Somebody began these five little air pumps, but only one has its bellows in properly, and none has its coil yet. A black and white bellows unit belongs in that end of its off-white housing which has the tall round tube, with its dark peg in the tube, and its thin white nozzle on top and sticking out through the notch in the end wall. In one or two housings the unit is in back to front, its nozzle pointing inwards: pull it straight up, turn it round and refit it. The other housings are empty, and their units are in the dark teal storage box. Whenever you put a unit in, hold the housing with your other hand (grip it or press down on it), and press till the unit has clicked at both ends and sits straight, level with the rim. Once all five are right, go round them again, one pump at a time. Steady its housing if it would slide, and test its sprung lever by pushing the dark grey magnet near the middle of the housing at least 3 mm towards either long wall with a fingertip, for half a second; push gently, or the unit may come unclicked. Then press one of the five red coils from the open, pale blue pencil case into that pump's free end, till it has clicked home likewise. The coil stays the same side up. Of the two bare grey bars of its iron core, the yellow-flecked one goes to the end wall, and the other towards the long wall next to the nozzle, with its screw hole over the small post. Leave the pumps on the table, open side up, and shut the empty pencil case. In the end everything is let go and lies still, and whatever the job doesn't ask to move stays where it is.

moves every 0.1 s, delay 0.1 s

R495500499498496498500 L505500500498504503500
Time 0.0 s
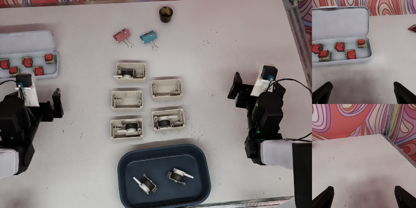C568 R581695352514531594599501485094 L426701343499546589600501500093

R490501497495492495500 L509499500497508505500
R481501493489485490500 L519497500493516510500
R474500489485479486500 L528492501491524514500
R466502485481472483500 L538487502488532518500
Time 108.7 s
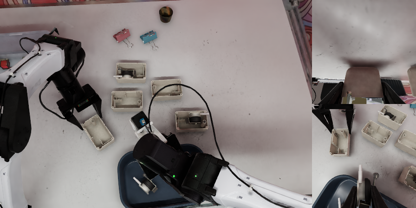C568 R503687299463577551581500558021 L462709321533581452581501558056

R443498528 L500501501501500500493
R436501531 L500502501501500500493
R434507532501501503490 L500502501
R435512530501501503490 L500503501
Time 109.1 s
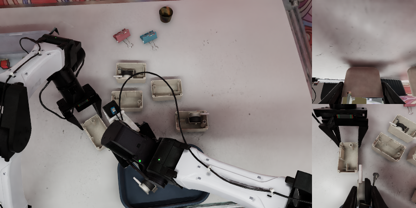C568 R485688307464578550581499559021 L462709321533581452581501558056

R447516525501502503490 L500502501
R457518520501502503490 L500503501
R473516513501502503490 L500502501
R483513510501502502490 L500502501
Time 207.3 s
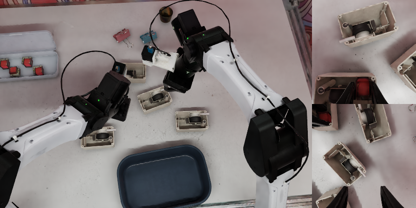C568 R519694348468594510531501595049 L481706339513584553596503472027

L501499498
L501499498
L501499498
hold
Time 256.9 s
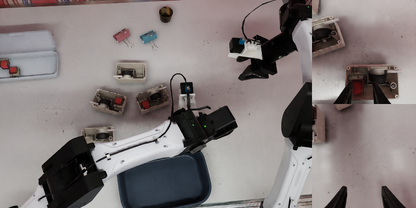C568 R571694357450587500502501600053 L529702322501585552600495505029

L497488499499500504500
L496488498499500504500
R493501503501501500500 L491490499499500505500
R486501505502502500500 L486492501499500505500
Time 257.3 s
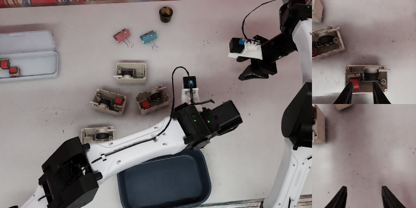C568 R571694357450587500502501600053 L531695323502585553600494505029

R468503506 L473493508500500503505
R453502506 L463489516501500501505
R438498507502503500500 L445489523
R430494508503504500500 L440488529503499497500
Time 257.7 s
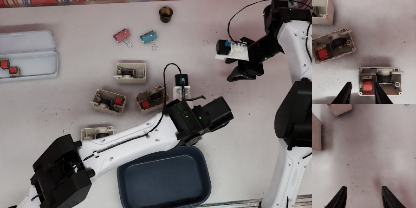C568 R560698358451587498500503600053 L522695325497586552600500506033

R427492507503505501500 L436493529503500497500
R428491508503505501500 L437498528503501497500
R430493508503506501500 L437501527502502497500
R431494508502506500500 L437501527502503497500
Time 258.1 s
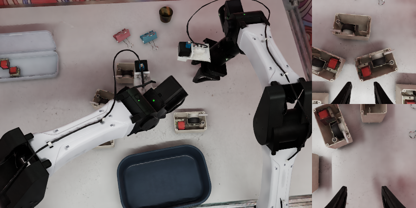C568 R535700357451587497498503600053 L497694333493585553599501511033

R431497509502506500500 L438500528502503497500
R430500511501506500500 L439500528503504497500
R436506510500505500500 L439502528503504497500
R442508510500505500500 L438503527503505497500
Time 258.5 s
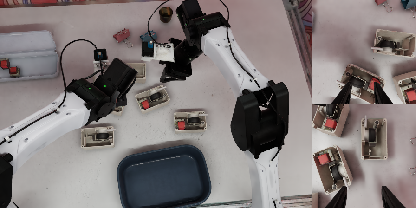C568 R511699357451587498498501600053 L471695342491584553599501515033

R458505508500505500500 L439502528503505497500
R471502508500504500500 L440501528503506497500
R486499506500504500500 L441501528503506498500
R495500504500503500500 L440502527504506498500
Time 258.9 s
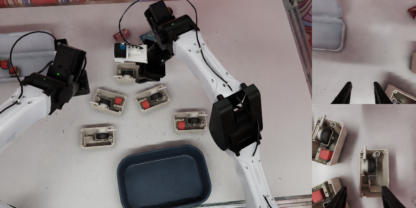C568 R496701357450587499498501600053 L449697349489584553598501518033

R502501502499503499500 L440503527504506498500
R502501503 L439505527503506498500
R502501503 L440508528502505499500
R501500503 L440510531502505499500
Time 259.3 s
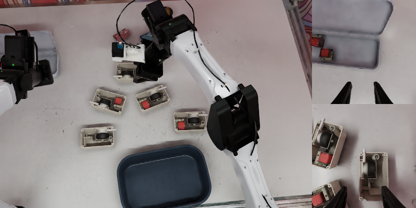C568 R495700358451587499500501600053 L421697357487583554598501521033

R501501503 L448507532504505499500
R501501503 L455506530505504499500
R501500503 L472507522504504499500
R500500502 L485507517503504498500
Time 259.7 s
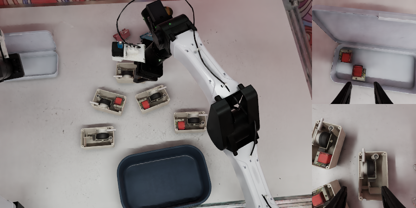C568 R495701358451587499501502600053 L400701363485583553597503524033

R500500502 L497505512503504498500
R500499502 L502502510503504498500
L504500509503503498500
L504500508503503497500
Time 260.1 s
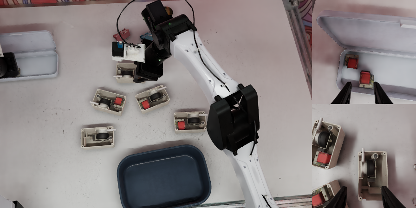C568 R495701358451587499501502600053 L397702364485583553597503522033

L504501508503502497500
L504502507503502497500
L503502506503502498500
L502500504
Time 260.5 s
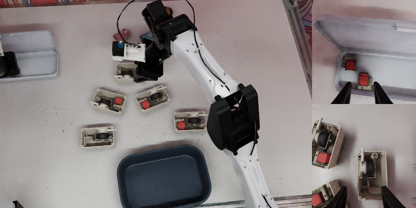C568 R495701358451587499501502600053 L397702365487583554598502521033

L501500502
hold
L500502498
L500503497
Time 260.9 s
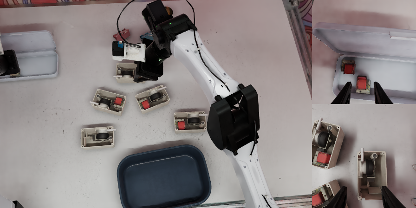C568 R495701358451587499501501600053 L398701367488581557598500520033

L500503497
L500503497
L500503497
L500503497
L500502498
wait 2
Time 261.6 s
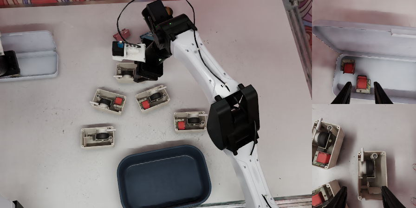C568 R495701358451587499501501600053 L398702367488582557598500520033

hold
R499503501 L499502500
R498505502501499501500 L499503500
R498512502 L499508500500501500500
R498517502501498501500 L498512500
R499523499 L498516500
R500525497 L498517500
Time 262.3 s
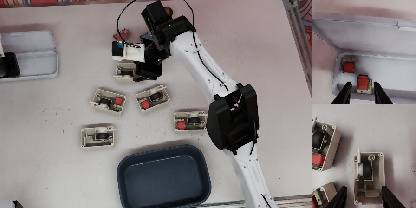C568 R494703360450587501501500600053 L397704366488582556598501520033

R501522496 L500514501
R501517495498498500500 L500511502
R500508497 L501506504
R500504497 L500504504501501500500
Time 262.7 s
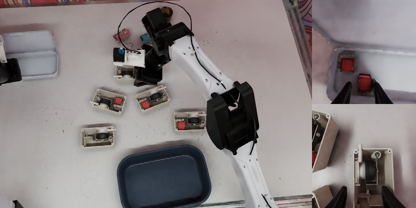C568 R495709359451587499501501600053 L397709365489583555598501519033

R500504497 L500501504
R500503497 L501500503
R500503497 L501499503
R500503497 L500500503
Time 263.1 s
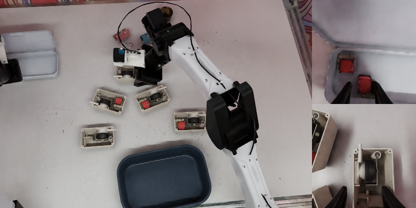C568 R495709359451587499500501600053 L397711365489583555598501519033

R500502497 L501500503
R500501497 L501499503
R500502497 L500500502
R500502497
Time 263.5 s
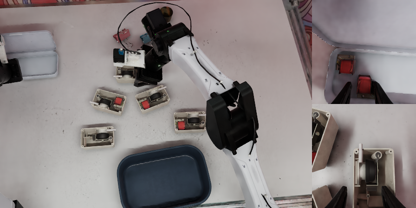C568 R495710359451587499499501600053 L397711365489582555598501519033

R501501498
hold
hold
hold
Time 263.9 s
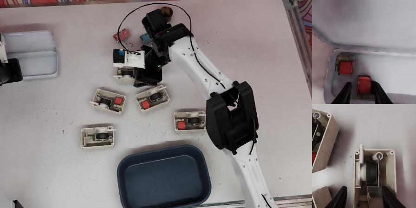C568 R494710358450587499499501600053 L397711366489582556598500518033

hold
R501500500500500499473 L500499500500500500481
R501500500500501499473 L500499500500500500481
R501500500500500499486 L500500499500500500489
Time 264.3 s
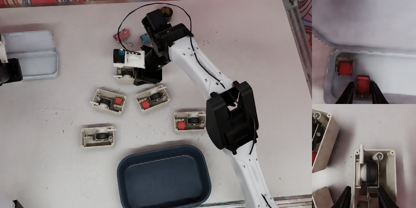C568 R494710358450586498499501600034 L397711366489582556598500518023

L500500499500500500493
L500500499500500500493
L500500499500500500493
hold
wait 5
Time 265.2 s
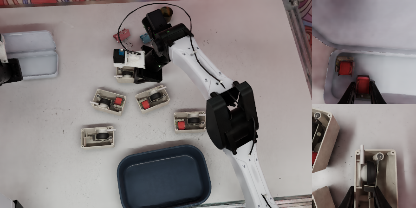C568 R495710358450587498499501600028 L397711366489582556598500518021

hold
hold
hold
hold
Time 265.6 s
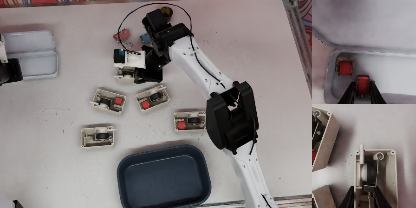C568 R495710358451587498499501600028 L397711366489582556598500518021

R499500500500500501526 L500498500
R499500501500500501526 L501496500501500500490
R498496501501500501514 L502491502502500500490
R498492501 L503485503504500501504
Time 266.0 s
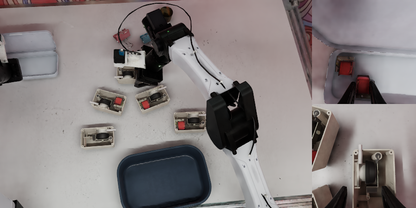C568 R495710358451587498499501600053 L397711366489582556598500518021

R499481499 L504478505505500501500
R500470498502500502500 L505472507507500501500
R502465495 L505469509507500502490
R504460493501500501500 L505469510508499502490
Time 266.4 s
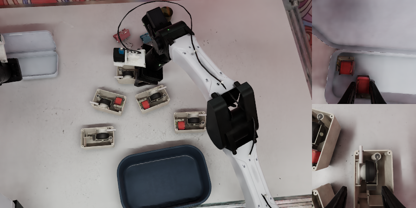C568 R495708358452587498499502600053 L397709366489582557598500518021

R510458493503500502500 L509470508506499501504
R515457494506499503500 L513470507506499500500
R533464486506499504500 L526466506505499499500
R547471480505498503500 L538462505505499498490
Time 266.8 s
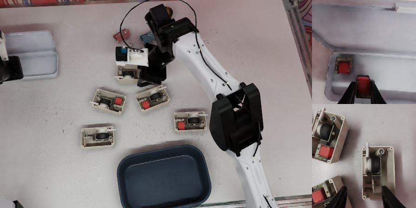C568 R498703356452588496499504600053 L399707366489581558598500518021

R561477474505498503500 L557460504504500496504
R567477472506498504500 L569459503503501494500
R565477470506497505500 L575462502503501493500
R560477472506497505500 L577466500502500492490
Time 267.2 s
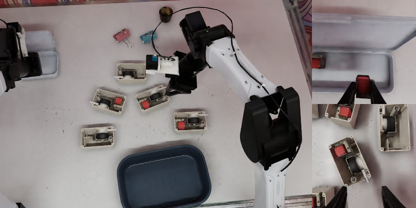C568 R522700346454589495501506600053 L419701366495582557599497512021

R542480479506496505500 L576472498502499492490
R528484482505497505500 L576476498501499492504
R511488487503497505500 L576479498502499492500
R499489489502496504500 L577483499501498493500
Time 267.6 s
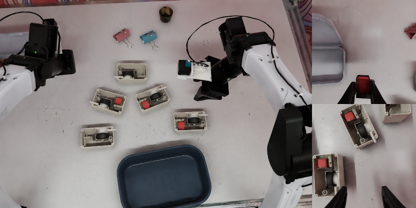C568 R539697342454589499503503600053 L445696365505583556599490506021

R495488493502497504500 L577491499500498493490
R494488493502498504500 L577497498498498493490
R494488493502498504500 L574499497498499494504
R494488493502499504500 L572498498498499494500
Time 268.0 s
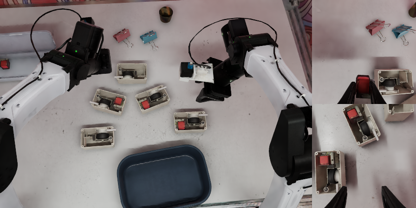C568 R540697341453588498501502600053 L472694364513583555599484502021

R495490494502499504500 L561501500500498495500
R496493496501499503500 L552504500500498496490
R497498499 L533507500500497498490
L521506502501497499504
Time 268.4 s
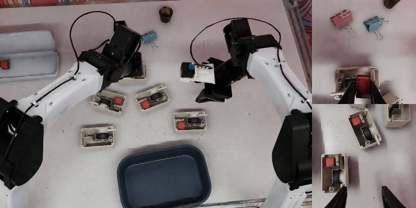C568 R539694340451587500500501600053 L491697363518583553598480498021

L509501504502496499500
L505495506503496499500
R500502500 L505492506503497499490
R501502500 L505492506503498499504
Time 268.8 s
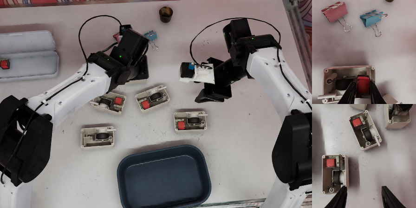C568 R538694339450586499500501600053 L494700362518584551598480500021

R501502500 L506492506503498499500
R501502500 L506492506503498499500
L504493505503498499490
R501502500 L503497503
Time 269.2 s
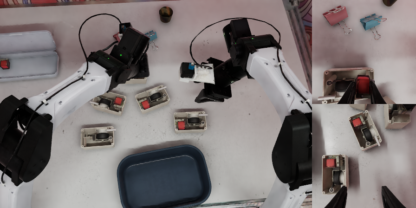C568 R538694339450586499500501600053 L495699364517583552598479501021

L502499501501500500504
L502499501
L502499501
L501499501
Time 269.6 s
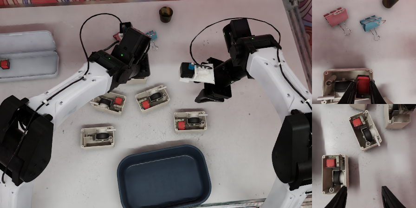C568 R538694339450586499500501600053 L495698364517583554598479502021

L501499501
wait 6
L501501500500499500500
L501502501500498500500
L502505501500497500500
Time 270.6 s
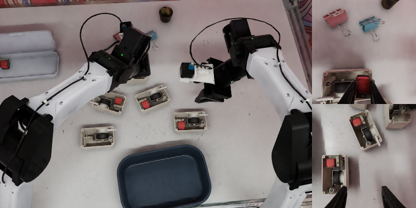C568 R538694339450586499500501600053 L495698364517582554598479502021

L502507501500496500500
L501508500500497500500
L500506500
L499503500
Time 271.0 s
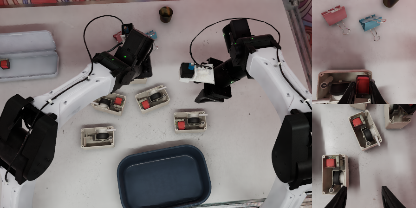C568 R538694339450586499500501600053 L496700364516583554598479503021

L498503500
L498503499
L498504498
L497504498
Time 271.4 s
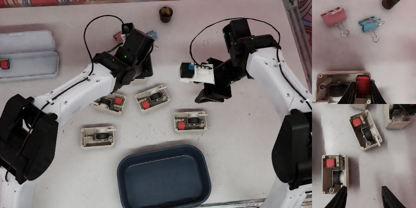C568 R538694339450587499500501600053 L497700365516582555598478503021

L497504498
L498504497
L498504498
L498504497
L498504497
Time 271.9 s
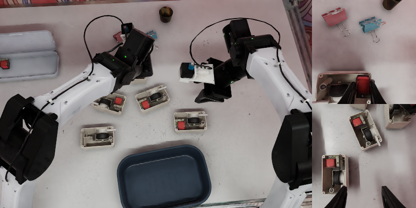C568 R538694339450587499500501600053 L496700365516582555598478504021

L498503498
hold
hold
hold
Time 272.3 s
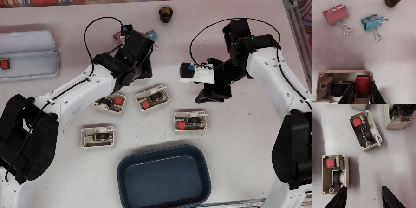C568 R538694339450587499500501600053 L496701364515582555598479505021

L501500500
L501501501
L501503501
L501505501
L501508500
L501512500
L500512499
L500510500500499500500
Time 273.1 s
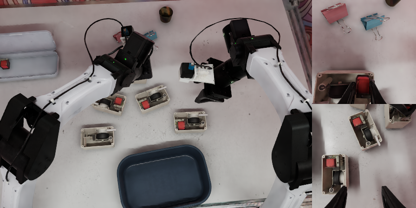C568 R538694339450587499500501600053 L496702364515582555598479505021

L499506500500499502500
L499503502501499504500
L499502502501499508500
L499500502501499512500
